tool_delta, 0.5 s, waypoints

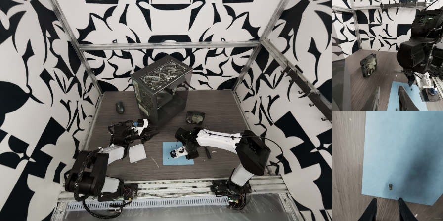R 148 843 293, 3 100 -2, -25 2 97, 32. L -45 675 369, 97 1 24, 24 0 -97, 29. Camera 887, 1 80 60, 100 -1 0

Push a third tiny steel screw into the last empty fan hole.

R504504522498503500501 L500500500500500500501
